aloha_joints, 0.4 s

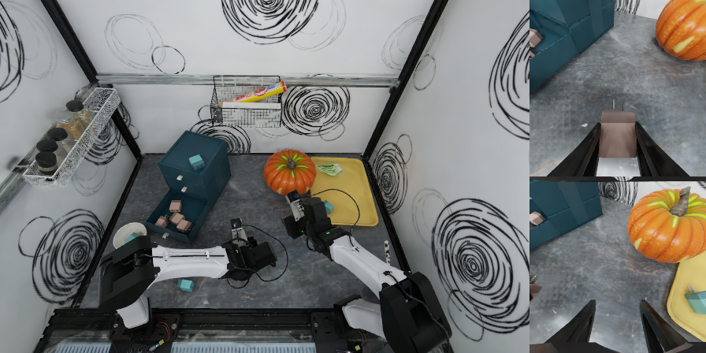R joints 23 70 36 -6 -5 -3, 320 -154 126, 66 37 -65, 48 -87 -2, 60. L joints -68 102 61 -31 -47 -74, 246 16 87, 76 7 -65, 18 -98 11, 41. Camera -122 -52 887, 64 -1 -77, -1 -100 1
[-1.190, 1.777, 1.069, -0.540, -0.827, -1.300, 0.44, 0.394, 1.220, 0.620, -0.103, -0.095, -0.047, 0.65]

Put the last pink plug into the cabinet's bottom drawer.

[-1.035, 1.533, 0.804, -0.227, -0.748, -0.820, 0.00, 0.605, 1.196, 0.554, 0.014, -0.047, -0.013, 0.66]
